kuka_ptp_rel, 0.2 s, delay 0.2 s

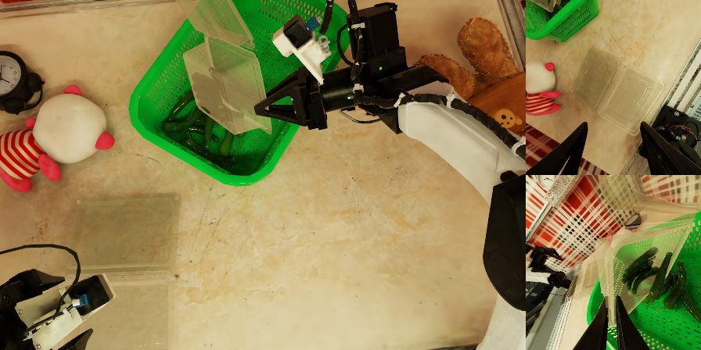R joints 15 122 86 -12 -70 -7, 431 -29 143, -1 97 -26, 77 -16 -61, 12. L joints -8 52 58 -77 12 58, 168 248 185, 29 -25 -92, -90 -40 -18, 72. Camera 152 4 749, 27 -3 -96, -12 -99 0

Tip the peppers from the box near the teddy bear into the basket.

R: PTP_REL {A1 0.25, A2 2.91, A3 -3.29, A4 24.06, A5 1.65, A6 18.28}
R: GRIP(8.0)
L: GRIP(71.8)
